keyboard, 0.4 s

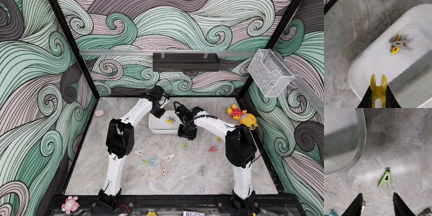R 145 804 454, -4 100 5, 96 5 -27, 45. L -15 752 598, 18 91 36, 75 11 -65, 19. Camera 872, 1 76 65, 100 -1 0

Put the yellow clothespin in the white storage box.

R> f4 e1 l1 L> d4 f2 w7 i1 l1 x19
